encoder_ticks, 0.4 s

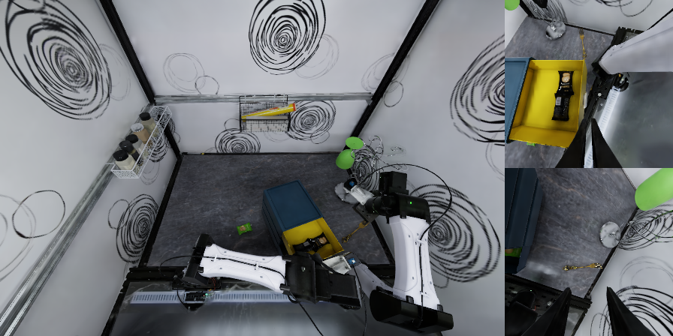R joints -16 56 73 -78 0 -54, 200 -359 268, 46 -12 -88, 52 -77 38, 50. L joints -102 108 112 -65 -26 -26, -14 -153 263, 35 -51 -78, -90 -41 -14, 10. Camera -129 73 893, 65 -1 -76, -1 -100 0
1868,2687,2881,1158,2045,1438,50,889,3278,3319,1310,1751,1755,10

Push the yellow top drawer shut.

1868,2687,2881,1158,2045,1438,50,850,3342,3381,1272,1677,1690,0
